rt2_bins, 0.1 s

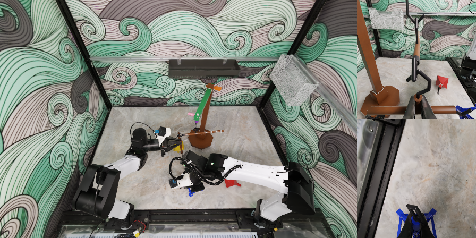R 119 37 117, -3 42 -91, 96 27 9, 10. L 281 64 229, 13 -99 -1, -99 -13 0, 10. Camera -135 75 876, 65 -1 -76, -1 -100 1

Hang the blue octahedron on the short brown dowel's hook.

0 129 126 130 138 128 118 255 128 128 128 128 128 128 255
